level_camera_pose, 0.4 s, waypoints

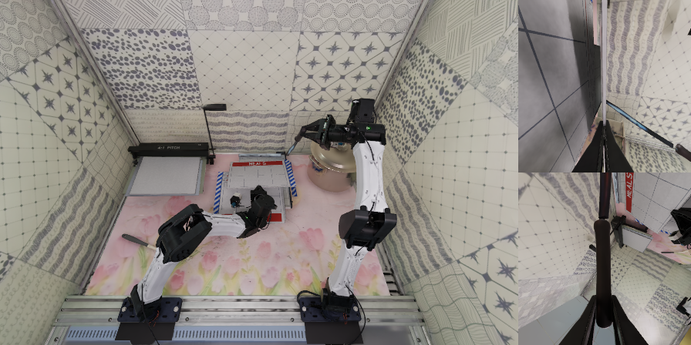R 165 493 591, -80 35 48, -25 54 -80, 22. L 9 777 553, -1 22 97, -3 -97 22, 2. Camera 888, 1 77 64, 100 -1 0
R541623398420535548475554420022 L502694388499522597497403522002

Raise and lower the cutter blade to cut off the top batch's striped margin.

R541622399420534550473554420018 L504698392500529596497404529000
